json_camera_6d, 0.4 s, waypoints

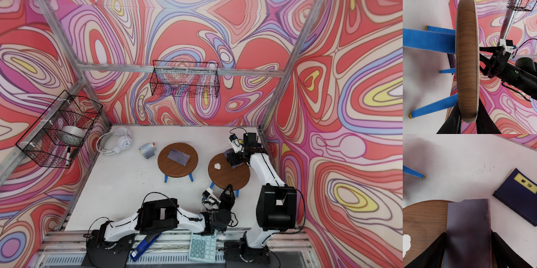R 177 127 921, -26 17 95, 91 -30 30, 67. L 140 268 825, 33 -69 65, 5 -67 -74, 20. Camera 915, 4 -67 -74
{"right": {"position": [0.177, 0.127, 0.921], "rotation": [-0.334, -0.939, 0.081, 0.906, -0.295, 0.304], "gripper": 0.067}, "left": {"position": [0.140, 0.268, 0.825], "rotation": [-0.943, -0.278, 0.183, 0.054, -0.671, -0.739], "gripper": 0.020}}

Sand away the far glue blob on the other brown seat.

{"right": {"position": [0.146, 0.140, 0.906], "rotation": [-0.303, -0.948, 0.101, 0.885, -0.240, 0.398], "gripper": 0.057}, "left": {"position": [0.142, 0.272, 0.824], "rotation": [-0.941, -0.280, 0.189, 0.051, -0.671, -0.739], "gripper": 0.011}}
